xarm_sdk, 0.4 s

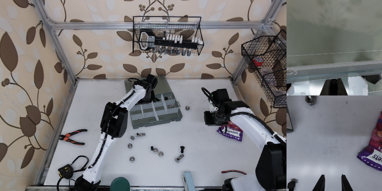R 324 -272 123, 33 0 -94, 0 -100 0, 24. L 526 52 35, 37 -4 -93, 17 -98 11, 11. Camera -132 54 889, 63 2 -77, 1 -100 -1
right.set_servo_cartesian([323.6, -272.1, 123.0, 179.8, -19.2, 0.3])
right.set_gripper_position(217)
left.set_servo_cartesian([526.0, 51.8, 35.1, 173.5, -20.6, 12.0])
left.set_gripper_position(96)

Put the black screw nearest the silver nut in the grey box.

right.set_servo_cartesian([323.8, -272.1, 123.1, 179.8, -19.3, 0.3])
right.set_gripper_position(207)
left.set_servo_cartesian([528.2, 49.6, 43.2, 172.8, -21.4, 12.3])
left.set_gripper_position(0)
